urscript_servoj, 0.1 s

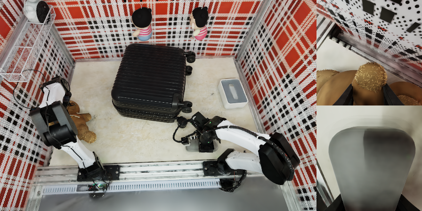R joints 38 66 29 -53 0 -53, 115 -217 21, -1 -1 -100, 100 -1 -1, 60. L joints 24 101 75 -68 -35 -97, 240 515 121, -29 51 -81, 88 48 0, 39. Camera -166 17 930, 50 -1 -86, -4 -100 -1
servoj([0.6598, 1.1575, 0.4991, -0.9273, 0.0086, -0.9193]) # right
rq_move(86) # right
servoj([0.4168, 1.7627, 1.3064, -1.1830, -0.6171, -1.6863]) # left
rq_move(145) # left

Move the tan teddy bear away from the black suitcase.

rq_move(25) # right
rq_move(29) # left
